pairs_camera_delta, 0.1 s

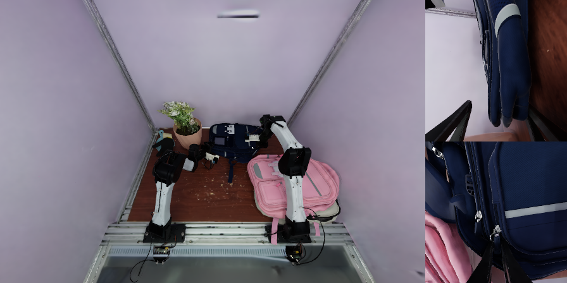R 308 43 867, -15 63 76, 25 -72 65, 11. L -1 43 916, 68 -39 62, -14 76 64, 76. Camera 790, -1 -64 -77

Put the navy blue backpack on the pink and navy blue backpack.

R: position x=-6 y=-18 z=-14 rotation rx=+4.0 ry=-1.5 rz=+0.4 grip=-11 | L: position x=+6 y=+2 z=+7 rotation rx=+0.1 ry=+0.0 rz=+0.4 grip=-34
